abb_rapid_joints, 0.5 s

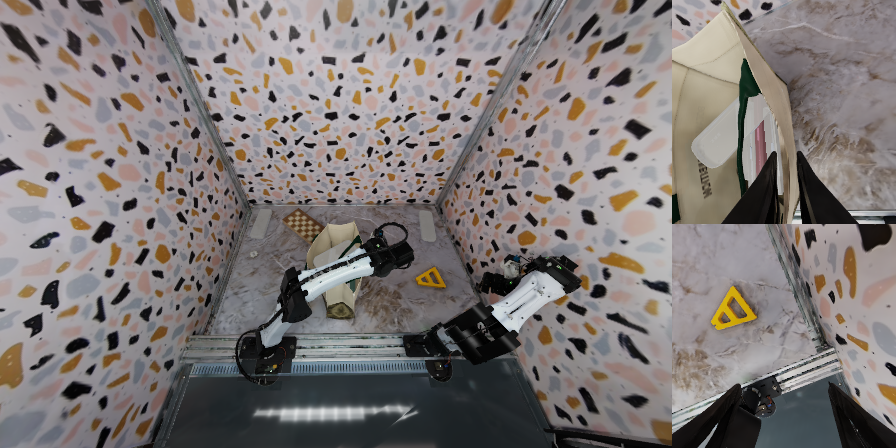R joints -62 70 75 -84 -9 -36, 123 -486 213, 23 -10 -97, -42 -91 0, 91. L joints -68 120 125 -85 -35 -51, 249 -57 218, 59 7 -80, -17 -96 -22, 18. Camera -131 66 885, 64 -2 -77, -1 -100 1
T_ROB_R: MoveAbsJ [-62.3,70.4,75.5,-83.7,-8.6,-36.3], vmax, fine, tool0;
T_ROB_R: g_MoveTo 90.7;
T_ROB_L: MoveAbsJ [-68.4,120.0,125.0,-84.7,-34.8,-50.6], vmax, fine, tool0;
T_ROB_L: g_MoveTo 17.7;

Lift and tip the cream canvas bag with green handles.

T_ROB_R: g_MoveTo 91.0;
T_ROB_L: MoveAbsJ [-67.6,120.5,123.7,-84.3,-33.5,-49.5], vmax, fine, tool0;
T_ROB_L: g_MoveTo 0.0;
